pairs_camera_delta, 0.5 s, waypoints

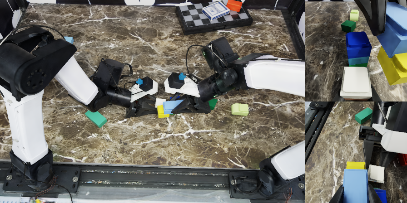R 64 13 693, -75 41 51, -11 -85 52, 31. L 11 15 775, 92 25 31, -5 85 -52, 31. Camera 689, 0 -52 -86

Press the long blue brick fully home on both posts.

R: position x=-1 y=+0 z=+0 rotation rx=+0.0 ry=+0.4 rz=-0.2 grip=-31 | L: position x=-5 y=-3 z=-4 rotation rx=+1.0 ry=-1.6 rz=-4.1 grip=-31
